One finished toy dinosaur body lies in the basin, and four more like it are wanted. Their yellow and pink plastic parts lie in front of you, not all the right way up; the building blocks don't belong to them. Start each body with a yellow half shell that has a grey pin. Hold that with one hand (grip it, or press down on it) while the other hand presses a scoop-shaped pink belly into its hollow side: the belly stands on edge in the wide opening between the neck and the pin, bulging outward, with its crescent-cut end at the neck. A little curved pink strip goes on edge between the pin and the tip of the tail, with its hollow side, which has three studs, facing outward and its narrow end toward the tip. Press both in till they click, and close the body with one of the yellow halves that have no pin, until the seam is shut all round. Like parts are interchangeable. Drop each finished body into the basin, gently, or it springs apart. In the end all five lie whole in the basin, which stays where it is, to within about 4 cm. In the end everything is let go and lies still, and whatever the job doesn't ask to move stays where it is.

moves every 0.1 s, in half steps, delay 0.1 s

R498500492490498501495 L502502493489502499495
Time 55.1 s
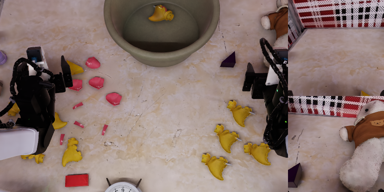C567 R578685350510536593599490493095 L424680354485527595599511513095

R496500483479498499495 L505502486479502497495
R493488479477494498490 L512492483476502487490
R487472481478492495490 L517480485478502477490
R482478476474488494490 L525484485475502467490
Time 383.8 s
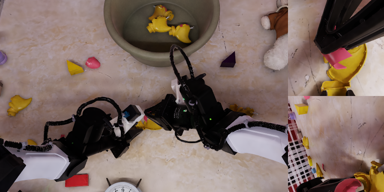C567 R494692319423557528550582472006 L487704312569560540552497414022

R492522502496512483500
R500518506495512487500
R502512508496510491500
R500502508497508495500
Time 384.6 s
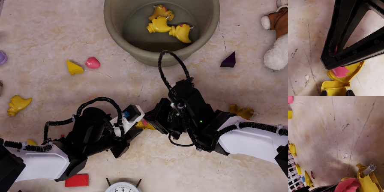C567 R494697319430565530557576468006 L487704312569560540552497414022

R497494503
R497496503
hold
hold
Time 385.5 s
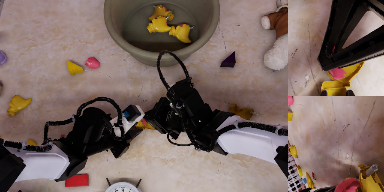C567 R493697319431566530556575466006 L487704312569560540552497414022

R500510502
R500512502
R502516501
R502520500
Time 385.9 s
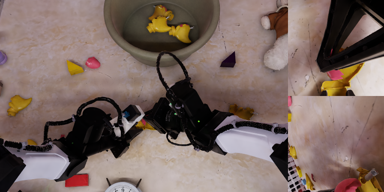C567 R493698319431565531556576466006 L487704312569560540552497414022

R504522499
R506524499
R519540487492502492500
R531558478486504485500 L503500497
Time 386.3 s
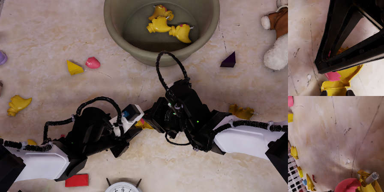C567 R492698320430564531555577467006 L487704313569560541553497415022

R546576468480506476500 L505500497
R556590459474506471500 L505500497
R556590459474506471500 L503500497
R556590459474506471500
R554588462474506471500
R554588462474506471500
R554588462476506471500
R554588462477506473500
R554588462475506473500
R554588462475506473500
R554588462474506471500
R554586462476506471500
R554586462476506471500
R554586462474506471500
R564602453470506462490
R575616446465506453494
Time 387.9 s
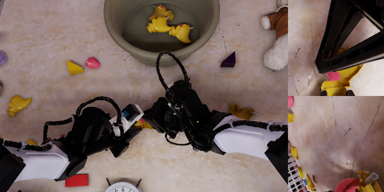C567 R492698320430564532555577467005 L487704313569560541553497415022

R587628435460506448495
R599640426457508443495
R611652416453508438495
R623662407448510433495
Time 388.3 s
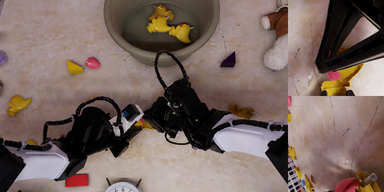C567 R493700320432567530558574466005 L487704313570560539551497414022

R612640414452510442495 L495502505
R610640414455508443495 L495502505
R610640414455508443495 L495502505
R610638414455508443495 L495502505
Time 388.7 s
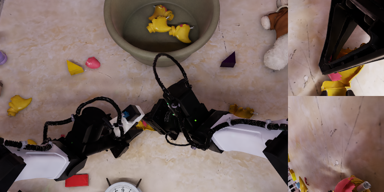C567 R493701319434569529559572464005 L488704312570560539551496414022

R610638414455508443495 L495502505
R610638414455508443495 L495502505
R610638414455508443495 L497500505
R610638414455508443495 L497500505
R610638414455508443495 L497500505
R592614430464508453505 L497500503
R573592445470506462500 L497500503
R554568460479504472500 L497500503
R534544473485502483500 L497500503
R519524485491502490500 L497500503
R503506497498500499500 L497500503
R505508497 L497500503
R505508497 L497500503
R505510497 L497500503
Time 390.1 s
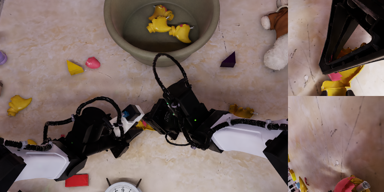C567 R493701319434569529559572464005 L488704312570560539551496414022

R505510495 L497500503
R507510494
R507510494
R505510495
R505510495
R505508495
R505508495
R505508495
R505508495
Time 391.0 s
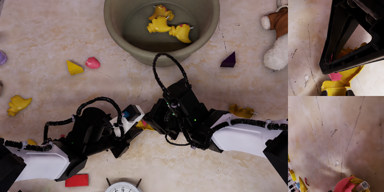C567 R493701319434569529559572464005 L488704312570560539552497414022

R505508495
R505508497
R505508497
R505508497
R505508497
R505508497
R505508497
R505508495
R505508495
R503506495
R503506497
R503506497
R503506497
R503506497500500498514
R503506497500500498511
R501504498500500500506
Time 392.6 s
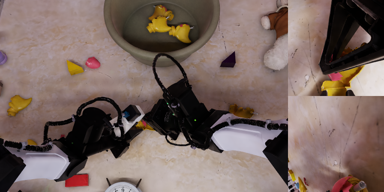C567 R494702319435570528560571463013 L487704312569560540551497414022

hold
hold
hold
R530496472494498491500
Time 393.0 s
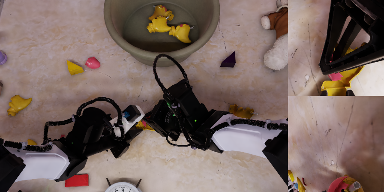C567 R494702319435570528560571463017 L487704312569560540551497414022

R560494444487494481500
R589480420497480472500
R605470410510464465500 L491502513500492502500
R610470413519450462500 L477504531503482505500
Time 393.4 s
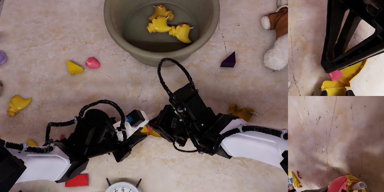C567 R501701311438575524566566465017 L490703309573559534545495411022

R597462436531440467500 L488500517502490501500
R577450462541430475500 L498500507
R568442475547422482500
R560444485550418485500 L505500497
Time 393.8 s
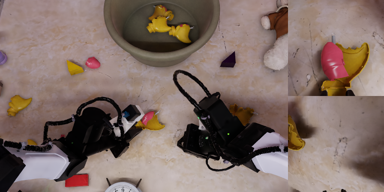C567 R519699299450585515585552488016 L487704313569560540552498415022

R557446488550414487500 L505500495
R550450496551412489500 L505500495
R548452500550410494500 L503500497
R542452510550410496500 L503500497
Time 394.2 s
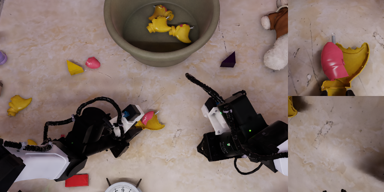C567 R531696296455589510587541527016 L487704313569560540552498415022

R538450519553410499500 L503500497
R531446531556410502500 L503500497
R528446538559410504500 L503500497
R524452547559410506500 L503500497
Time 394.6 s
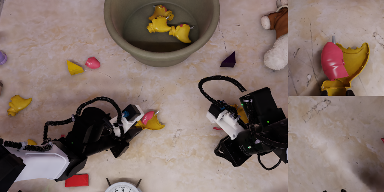C567 R541695295457590504572532562016 L487704313569560540552498415022

R523460552559410506500 L503500497
R520466578563412505500
R518468603571414505500
R497482610561426505500
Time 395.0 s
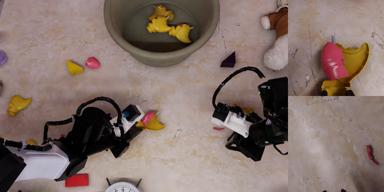C567 R548695300456590502543519589016 L487704313570560540551497414022

R479496606549438506500
R474500577535458508500
R478496551527474510500
R479480538525484510500
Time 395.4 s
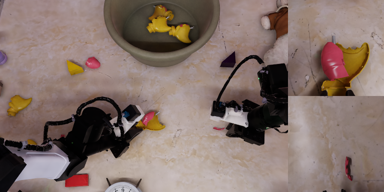C567 R549701308456590500519510598016 L487704312570560540551497414022

R480474536523490511500
R481474532521492511500
R481474530519494510500
R481474530517494510500
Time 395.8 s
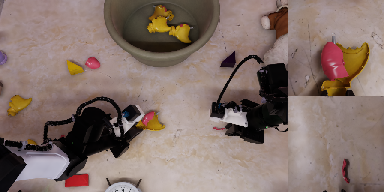C567 R549701309455589500515507599016 L487704312570560540551497414022

R481472530517494510500
R485474529517496508500
R488476526514498507500
R493478522512498505500
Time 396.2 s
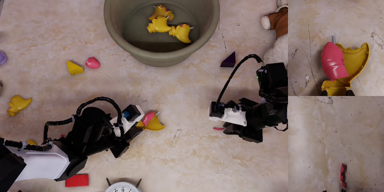C567 R547700310453588502513505599016 L487704312570560540551497414022

R495484514509500502500
R500492506
hold
hold
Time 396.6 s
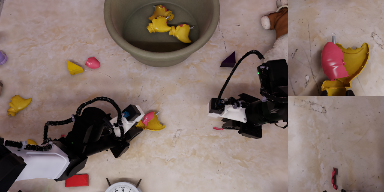C567 R546697313451587507512499599016 L487704312570560540551497414022

R501504498
R501504498
R501502498
R501504498
R501502498
R501502498
R501502498
R503502497
R503502497
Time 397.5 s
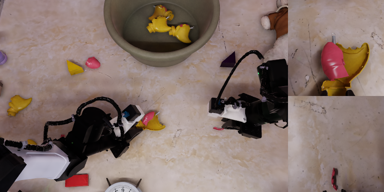C567 R546697313451587507513500599016 L487704312570560540551497414022

R503502497
R503502497
R501502498
R514502497498488499504 L502496500505500511500
R524502496498478500500 L502494500510502522500
R514514499498480500500 L502492500515502533500
R498528500498486500500 L498494500517502541500
R484534496499490502500 L494502500517502543500
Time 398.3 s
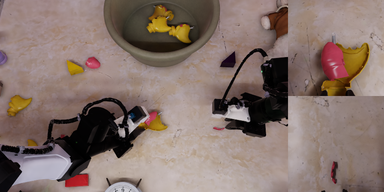C567 R548698313452588504507500600019 L489702312566563541550505413022

R479536499500492502500 L487510499518500547500
R483532498 L482512501511500536500
R486528501 L482508502508498525500
R488524503 L483502504503496514500
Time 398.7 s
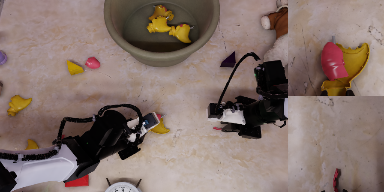C567 R546702312452588502503500600019 L491703311556570544544520413022

R490524501 L486498503502496508500
R490524501 L486498503502496508500
R489524499 L488498503501498506500
R491524498 L492500502
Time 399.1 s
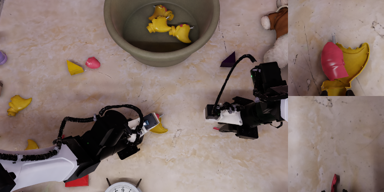C567 R545704313451587503503499600019 L489703312553571546544522413022

R493522498 L496500501
R495518497
R497514497
R497512497
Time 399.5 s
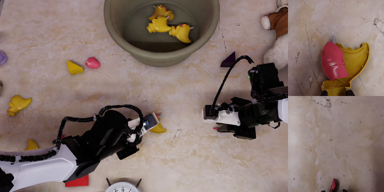C567 R544705313451587503503498600019 L489703312552572546544524413022

R499512494
R499512494
R499510494
R497506497
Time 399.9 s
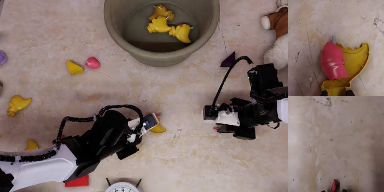C567 R544706313451587502503499600019 L489703312552572546544524413022

hold
hold
R498500500499500502495
R500500500499500502495
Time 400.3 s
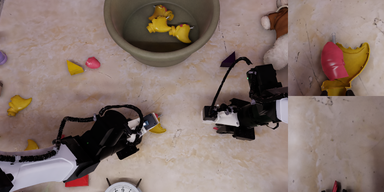C567 R544707312451587502503500600019 L489703312552572546544524413022

R500500500500500502491
R498496500500500502492
R498496500500500502494
R498496500500500502495
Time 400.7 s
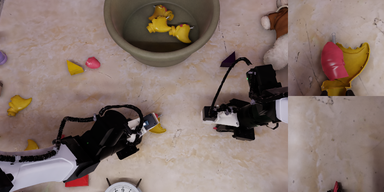C567 R544707312451587501503500600006 L489703312552572546544524413022

R500498500500500500495
hold
hold
hold
R500498502500500500505
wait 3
R510478475486504493500
R520460450472506488500
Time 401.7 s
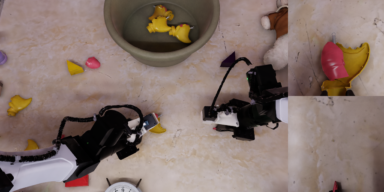C567 R544707312451587500503501600003 L489703312552572546544524413022

R518424466481518480500
R515400492493526473500
R492382517509542469500
R474376527517552471500
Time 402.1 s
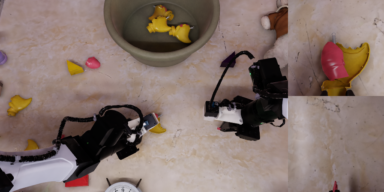C567 R544695310456590500510505599003 L489703312552572546544524413022

R455388528522566480500
R449398534524578490500
R435412537526586506500
R422414544532590521500
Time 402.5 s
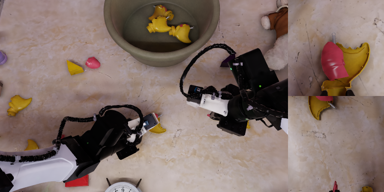C567 R533677311465592518533494594003 L489703312552572546544524413022

R414428542532588537500
R405438538531584550500
R414464536524576554500
R423488532518568553500
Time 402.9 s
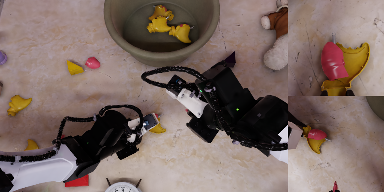C567 R519670311464585538562492578003 L489703312552572546544524413022

R437502535515558552500
R439510538517550549500
R446522540515540544500
R448530540516532537500
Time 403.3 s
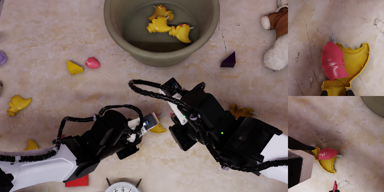C567 R510676310459578547579505562003 L489703312552572546544524413022

R456546540513524526500
R462560538513516517500
R476568535508512506500
R487570530506510500500
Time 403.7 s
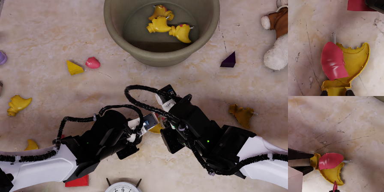C567 R506689312458577548583511555003 L489703312552572546544524413022

R490542527508510500500
R492522527511508501500
R492500527514508505500
R494492524514508505500
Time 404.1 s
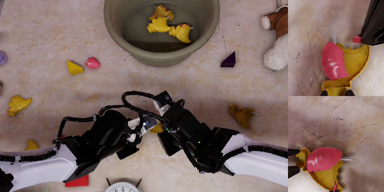C567 R506699312461580546584510554003 L489703312552572546544524413022

R498490523514508505500
R499490521513508503500
R499492521513508503500
R499492521511508503500
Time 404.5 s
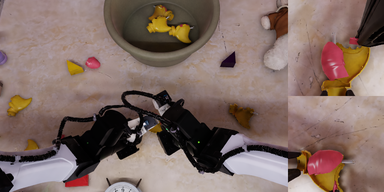C567 R505699313461579547584510553003 L489703312552572546544524413022

R498492517509506504500
R499494511507504502500
R500496506
hold
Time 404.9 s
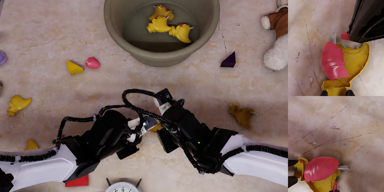C567 R505698315461577551585508552003 L489703312552572546544524413022

hold
hold
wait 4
R499504496498504500500
R499508494496508501500
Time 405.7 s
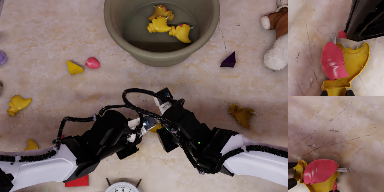C567 R505698315461576552586508551003 L489703312552572546544524413022

R499512496494510501500
R501512498496512501500
R502506501496510501500
R500500502499508502500
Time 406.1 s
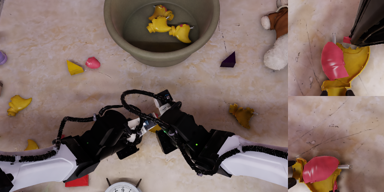C567 R505700314463577552587510548003 L489703312552572546544524413022

R501498504
R501498504
R501498504
R499498504
